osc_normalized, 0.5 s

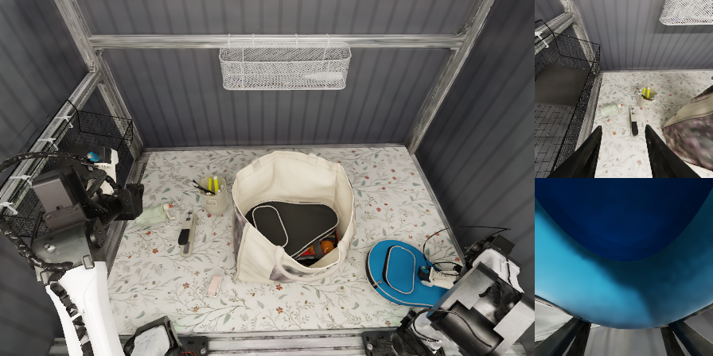R 105 -491 35, -8 -22 -97, 86 -50 4, 81. L 262 356 361, 86 -1 -51, -1 -100 0, 54. Camera -137 53 865, 64 -2 -77, -2 -100 0

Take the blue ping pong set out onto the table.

[0.001, -0.001, -0.074, 0.000, 0.000, 0.000, 0.14, 0.000, 0.000, 0.000, 0.000, 0.000, 0.000, -0.14]
